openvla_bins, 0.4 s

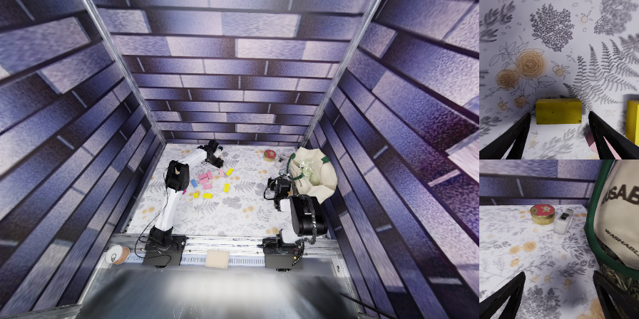R 255 132 946, 19 -42 89, 98 11 -15, 94. L -172 31 1093, 17 35 92, 87 39 -31, 84. Camera 894, 2 -63 -78

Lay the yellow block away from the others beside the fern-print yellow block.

128 128 128 128 128 128 255 128 131 133 128 128 128 229
